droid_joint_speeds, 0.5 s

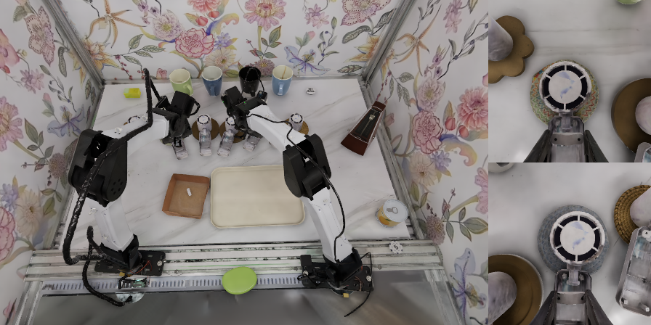R joints 37 139 123 -56 27 53, 481 -46 67, 49 -22 -84, -36 -93 3, 27. L joints -18 109 75 -31 -24 -41, 437 244 72, 48 28 -83, 49 -87 -1, 28. Camera -137 -41 878, 50 3 -87, 7 -100 0

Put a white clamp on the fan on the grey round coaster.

[0.00, 0.00, 0.00, 0.00, 0.01, 0.01, 1.00, 0.00, 0.00, -0.01, 0.01, 0.01, 0.01, 1.00]
